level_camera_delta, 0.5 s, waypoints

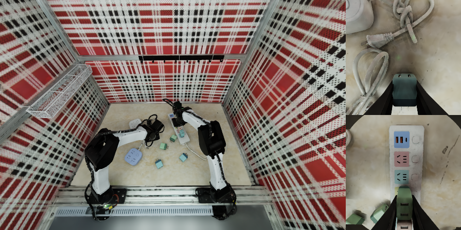R 36 732 511, -11 94 32, 94 -1 34, 28. L -161 775 422, -12 90 41, 96 1 27, 39. Camera 796, 0 77 64, 100 1 0

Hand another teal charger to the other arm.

R501466498507500503523 L499446497513502493461
